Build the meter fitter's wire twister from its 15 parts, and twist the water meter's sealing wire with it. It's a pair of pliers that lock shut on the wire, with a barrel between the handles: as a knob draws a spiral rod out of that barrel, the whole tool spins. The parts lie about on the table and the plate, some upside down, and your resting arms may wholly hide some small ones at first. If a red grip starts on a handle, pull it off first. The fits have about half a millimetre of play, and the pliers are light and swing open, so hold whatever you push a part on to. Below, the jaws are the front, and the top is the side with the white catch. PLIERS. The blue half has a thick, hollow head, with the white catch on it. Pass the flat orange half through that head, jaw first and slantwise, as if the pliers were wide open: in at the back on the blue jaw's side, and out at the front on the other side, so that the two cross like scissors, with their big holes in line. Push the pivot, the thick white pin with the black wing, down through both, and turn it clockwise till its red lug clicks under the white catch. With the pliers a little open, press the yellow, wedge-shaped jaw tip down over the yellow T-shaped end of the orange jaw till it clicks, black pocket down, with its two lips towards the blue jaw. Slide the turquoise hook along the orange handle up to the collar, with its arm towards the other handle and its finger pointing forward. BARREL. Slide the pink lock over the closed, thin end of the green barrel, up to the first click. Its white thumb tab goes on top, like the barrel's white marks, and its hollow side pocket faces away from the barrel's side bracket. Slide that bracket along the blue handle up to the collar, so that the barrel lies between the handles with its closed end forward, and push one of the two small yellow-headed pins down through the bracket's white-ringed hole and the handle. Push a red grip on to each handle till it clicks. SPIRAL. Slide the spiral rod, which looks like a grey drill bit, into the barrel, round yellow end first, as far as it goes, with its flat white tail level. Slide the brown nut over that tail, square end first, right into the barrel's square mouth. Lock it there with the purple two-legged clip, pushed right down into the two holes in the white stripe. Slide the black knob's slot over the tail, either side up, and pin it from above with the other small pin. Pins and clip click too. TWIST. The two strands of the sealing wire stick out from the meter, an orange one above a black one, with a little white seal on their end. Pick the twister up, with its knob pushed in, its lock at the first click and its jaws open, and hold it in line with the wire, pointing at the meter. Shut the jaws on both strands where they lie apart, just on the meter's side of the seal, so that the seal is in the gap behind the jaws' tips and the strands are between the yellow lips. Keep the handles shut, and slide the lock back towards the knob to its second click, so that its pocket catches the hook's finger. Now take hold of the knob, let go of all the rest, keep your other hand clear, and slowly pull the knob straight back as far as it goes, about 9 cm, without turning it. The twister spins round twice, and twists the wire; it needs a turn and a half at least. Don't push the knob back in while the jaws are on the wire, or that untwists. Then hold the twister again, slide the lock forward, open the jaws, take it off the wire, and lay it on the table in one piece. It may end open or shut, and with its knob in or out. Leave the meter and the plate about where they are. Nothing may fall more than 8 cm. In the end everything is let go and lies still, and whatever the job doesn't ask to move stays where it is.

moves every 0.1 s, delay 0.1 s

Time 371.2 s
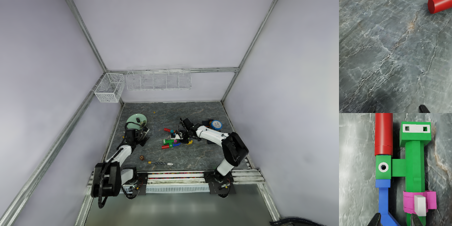C552 R517706337443582500492494600028 L448709350534570563583508445037

R525496496498522516500 L466506505499473501500
R523495497499522517500 L466506504500473500500
R521493498500521518500 L466505504501473500500
R518495499500518516500 L465505503502473499500
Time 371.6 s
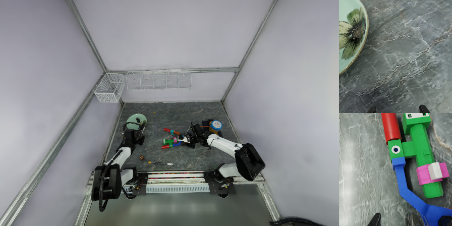C552 R526706331432572510511497599028 L438709352515569570595510469037

R515498500500515513500 L465504502502473499500
R508500504500511508500 L465503501503473499500
R505501507500508504500 L465502500504473499500
R503501510500506501500 L465503498504473498500
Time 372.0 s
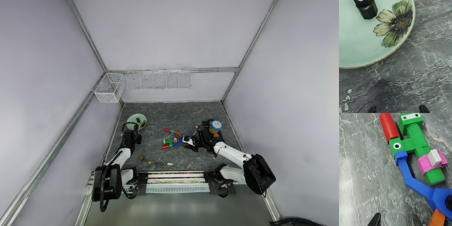C552 R529705329426565516519499598028 L429709354496567574599511495037

R503502510499506500500 L465503497505473498500
R504503509499506500500 L465503496505473498500
R504503509499506500500 L466504495506473498500
R504503509499505500500 L466505493506473498500
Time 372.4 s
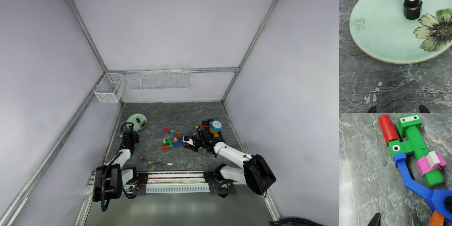C552 R529705329426565516520499598028 L419708353477562575597509522037

R503503508500505500500 L466506490505473498500
R502504505499503499500 L467506488506474499500
R502505503 L469505488506475499500
R502505502 L476507489504480499500
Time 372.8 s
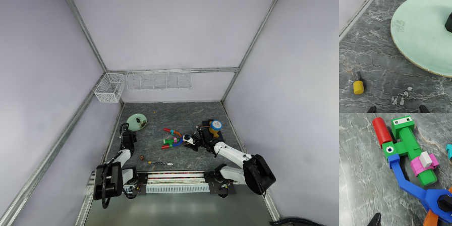C552 R530705331425564518523500597028 L410708351460558571589505546037

R502503502 L479506490503483499500
R501501501 L482506490503486499500
L485508489502487500500
L487509489500489500500
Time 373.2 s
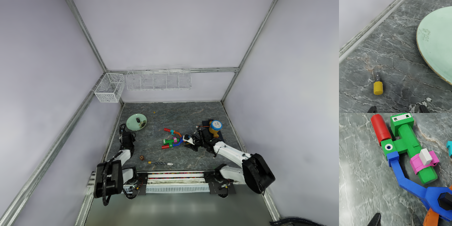C552 R530705331426565518524500597028 L405707350450554568581501559037

L489509490500490500500
L490510490499491500500
L490512489499492500500
L492513489498493500500
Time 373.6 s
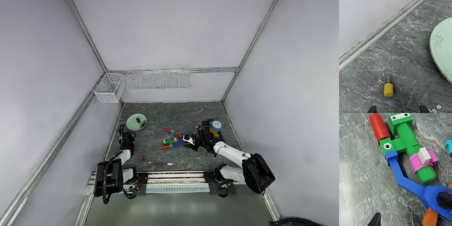C552 R530706331427565519524500597028 L403707349444552565576500566037

L494512490497495500500
L496510493497497500500
L497510494497498500500
L497510494496499500500
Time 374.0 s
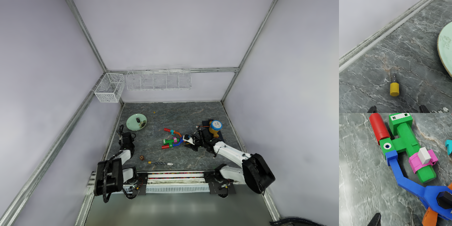C552 R530706331427565519524500597028 L401707348442551563573499568037

L498510494496499500500
L498509494496499500500
L500507496
L500504498
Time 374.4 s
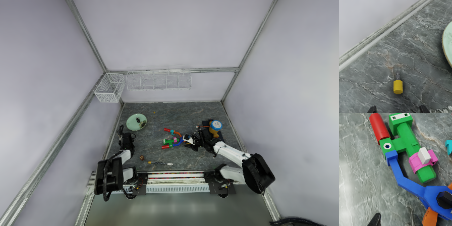C552 R530706331427565519524500597028 L401709347442553562573500569037

L500502498
hold
hold
L498502505503501500500
L496502511505501501500
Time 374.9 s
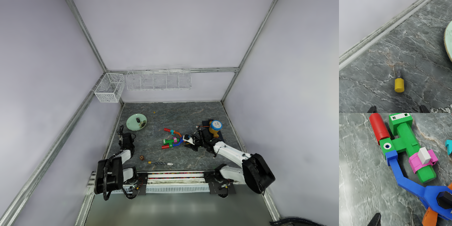C552 R530706331427565519524500597028 L400711346441553561572501569037

L494510515506502501500
L495511519507503501500
L496509519508503501500
L496503519508504501500
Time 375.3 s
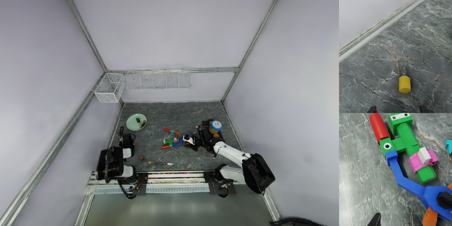C552 R530706331427565519524500597028 L398718348441555559571502570037

L496498518508504502500
L497496516506503501500
L498497515505503501500
L499498514504503501500
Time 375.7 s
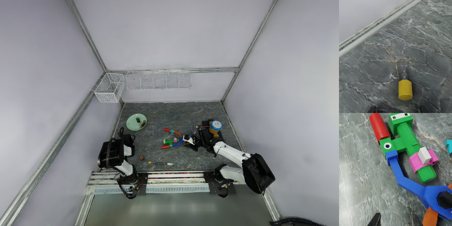C552 R530706331427565519524500597028 L397721349440553560571501570037

L497499514503503500500
L497499514502503500500
L497501512501503500500
L500501511500503500500
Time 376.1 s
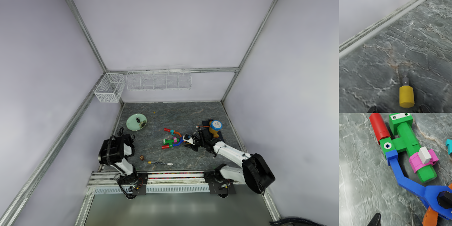C552 R530706331427565519524500597028 L395721351440552561571500571037

L502501509500504499500
L502501508500504499500
L503501507500504499500
L503501507500503499500
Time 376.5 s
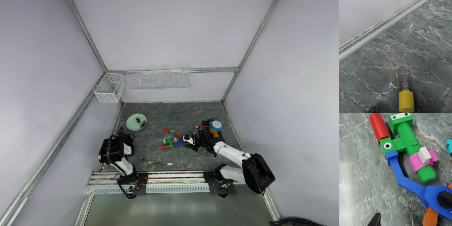C552 R530706331427565519524500597028 L395721351440551561571500570037

L503501507499503499500
L503501507499503499500
L502501505
L502501502
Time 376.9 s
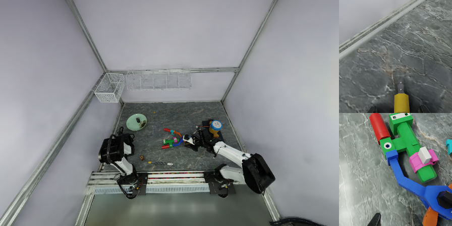C552 R530706331427565519524500597028 L395721353441552562573500569037

hold
hold
hold
L500501500500500500463
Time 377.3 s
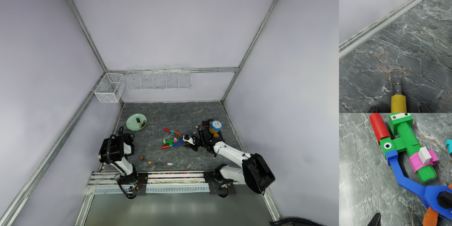C552 R530706331427565519524500597028 L395721353442552562573500568037

L500501499500500500463
L500501499500500500485
L500501499500500500489
L500501499500500500489
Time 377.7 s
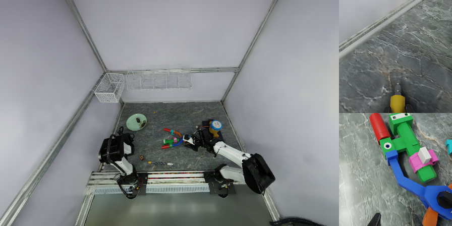C552 R530706331427565519524500597028 L396721353442552563573500568012

L500501499500500500489
L501498496497500499490
L502495493495500498490
L507482497496501495490
L511470503499501493490
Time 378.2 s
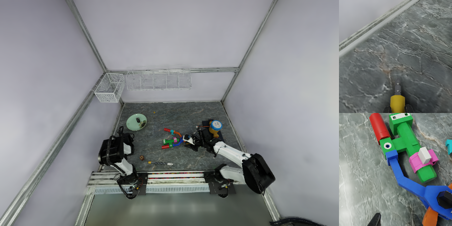C552 R530706331427565519524500597028 L396721352443556561574501567012

L519466514504502489490
L527472520506503485490
L532485519504504484490
L535488517503504482490
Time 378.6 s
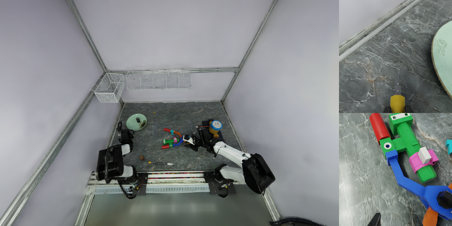C552 R530706331427565519524500597028 L404712358454560565576489564012

L537482518505504481490
L535477518506503482490
L538475517506503482490
L540477514504503481490
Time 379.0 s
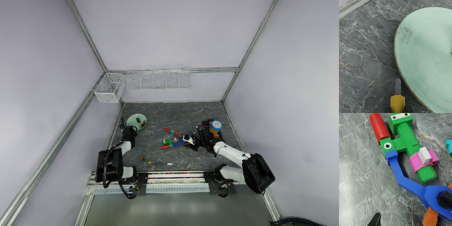C552 R530706331427565519524500597028 L413709362466565568576476560012

L538478511503502482490
L539477509501502481490
L541476508500501481490
L539477506500501482490
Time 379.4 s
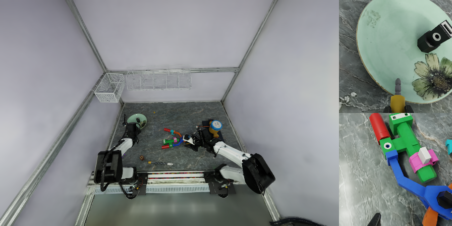C552 R530706331427565519524500597028 L425705366481571568573464558012

L541478503498501482490
L542479499496500481490
L538480499496500483490
L540481497495500483490
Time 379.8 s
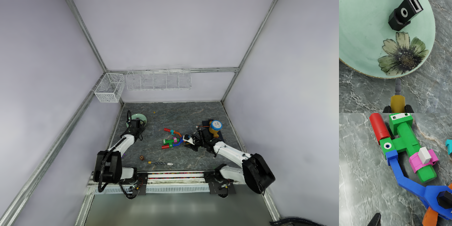C552 R530706331427565519524500597028 L438701367496576565568455558012

L541485494492499483490
L539487494492499484490
L540489492490499484490
L540492488488498484490
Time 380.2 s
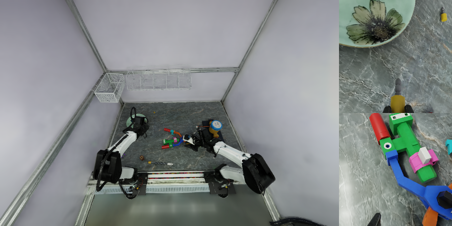C552 R530706331427565519524500597028 L450698366508581559561450561012

L537492489489498486490
L538492486487498486490
L539493484485497487490
L535493485487497488490
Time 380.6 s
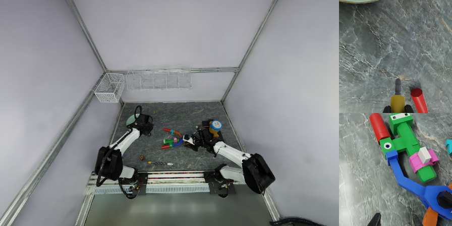C552 R530706331427565519524500597028 L462697363519586548555450567012

L536495482485496489490
L536497478483496489490
L532496481485496491490
L533497477484496491490
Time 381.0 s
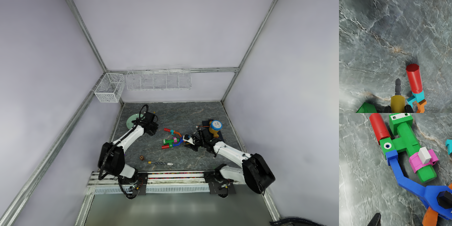C552 R530706331427565519524500597028 L473697359528590535550456575012

L534498474482495492490
L530497477484495493490
L531499474482495494490
L530500470479494495490
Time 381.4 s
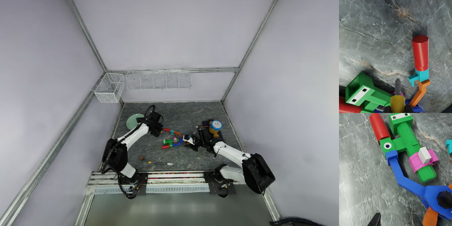C552 R530706331427565519524500597028 L483698353532592522545465582012

L526499473482494497490
L526500469480494498490
L525500465479493499490
L521499470482494499490
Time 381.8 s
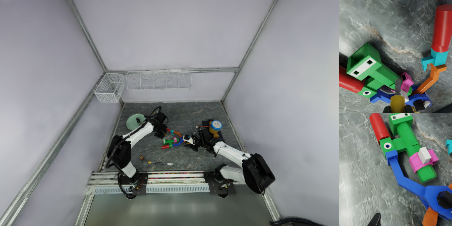C552 R530706331427565519524500597028 L492699346534594506541479589012

L519500469482494500490
L516499471483494501490
L517498473484495501490
L513498476487496501490
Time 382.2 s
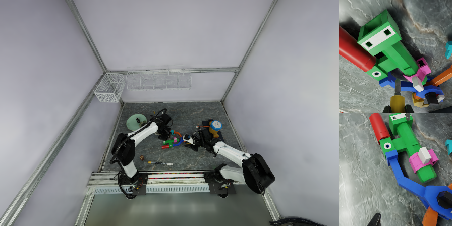C552 R530706331427565519524500597028 L499700340535594494538491592012

L508501481490496501490
L505504485492497501490
L504506487494498501490
L504507488494499501490
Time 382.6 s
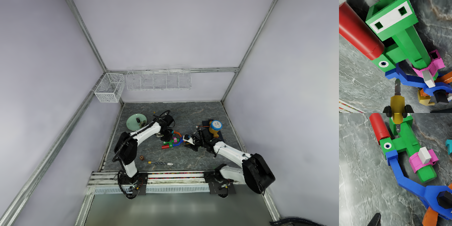C552 R530706331427565519524500597028 L501702337535593489536497593012

L503506488495499501490
L500508488495499502490
L498509488496499502490
L497511488496500502490
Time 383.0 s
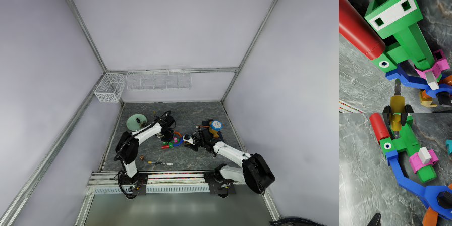C552 R530706331427565519524500597028 L502703336535593489536498593012

L497509489496500502490
L498505490496500502490
L498503490496500502490
L498503490496500502490
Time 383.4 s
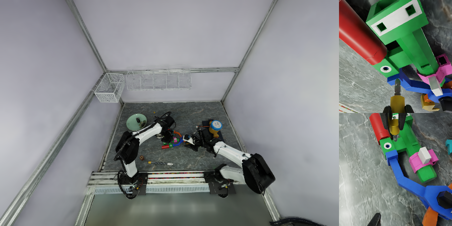C552 R530706331427565519524500597028 L502705336534593488536498593012

L498502490496500502490
L498502490496500502490
L498502491497499502490
L497502493497499501490
L497502495
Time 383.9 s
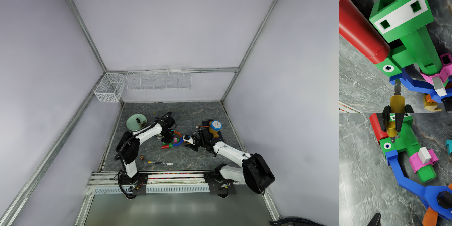C552 R530706331427565519524500597028 L502705334534593487536500593012

L498500497
L499499499
hold
hold
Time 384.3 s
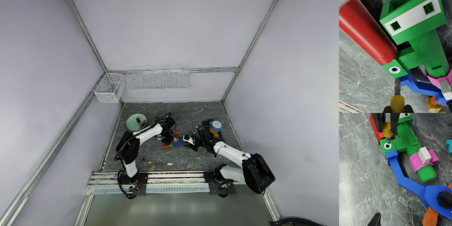C552 R530706331427565519524500597028 L502706334533593485536502593012

hold
L499501500
L499502500
L499504500
L499503501
L500501502502500498490
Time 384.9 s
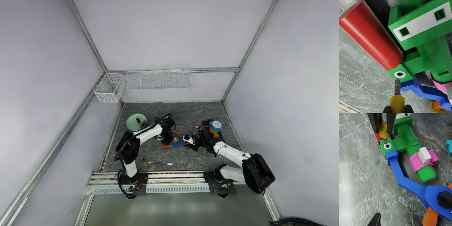C552 R530706331427565519524500597028 L500707332532593484536504593012

L502499503502500497490
L503496505503500497490
L503496505503500497490
L502496505503500498490
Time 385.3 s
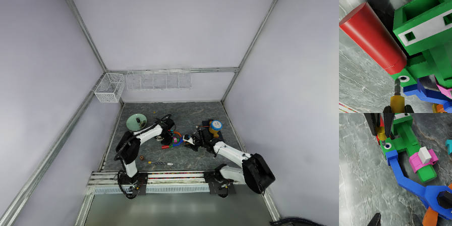C552 R530706331427565519524500597028 L501708332532593483536504593012

L502496505503500498490
L502496504503500498490
L501496503
L500496502
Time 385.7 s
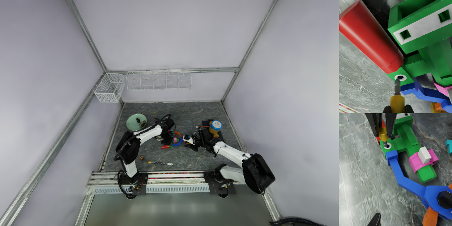C552 R530706331427565519524500597028 L501708332534593485536502593012

L500497501
hold
hold
hold
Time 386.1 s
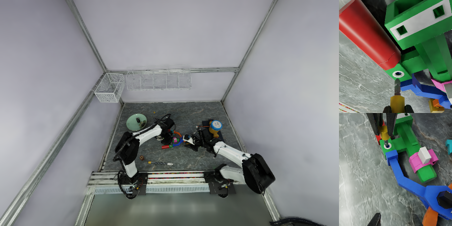C552 R530706331427565519524500597028 L501707333535593486536501593012

L499501501
L498501501
L498501501
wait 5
L499501501
L498501501
hold
hold
hold
hold
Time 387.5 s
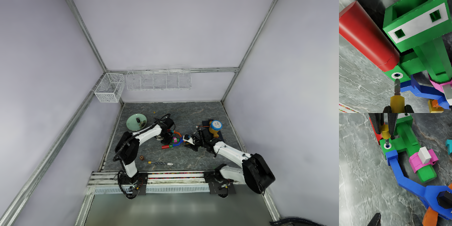C552 R530706331427565519524500597028 L501707333535593486536501593012

L501505498499500502490
L502509497499500503490
L502509497499500503490
L501511498
L502512498
L502514497
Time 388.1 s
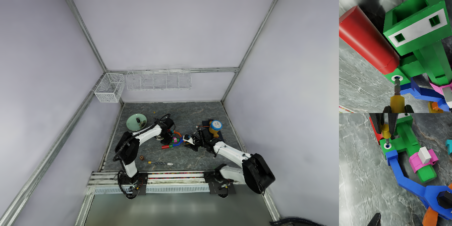C552 R530706331427565519524500597028 L500708333533593486536501593012

L502515497
L502512499
L501510500
L501510500
L501510500
L502510500
L502510500
L502510500
L501510500
L501510500
L501510500
L501510500
L501510500
L501510500
L501510500
L501510500
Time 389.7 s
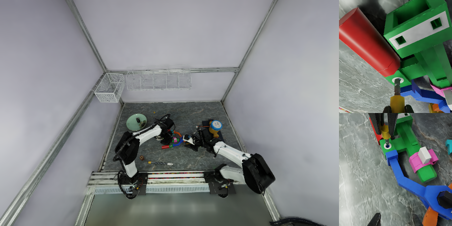C552 R530706331427565519524500597028 L501709333534593486536501593012

L500507499
hold
L500496499
L500496499
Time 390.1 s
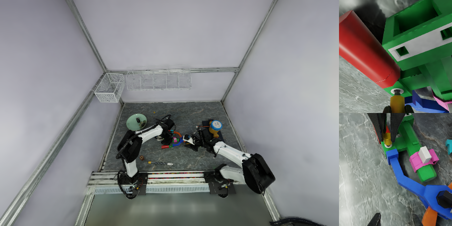C552 R530706331427565519524500597028 L501712334532594485536503593012

L500496499
L500496499
L500496499
L500497499
L500497499
L500497499
L500498499
hold
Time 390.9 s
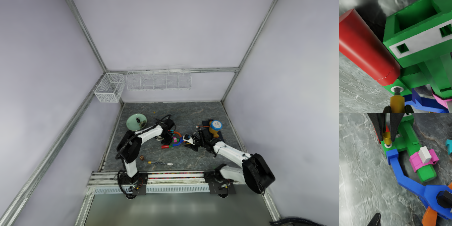C552 R530706331427565519524500597028 L500711333532594486536502593012

hold
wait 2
L500500500500500499514
L500500500500500499514
L500500500500500499512
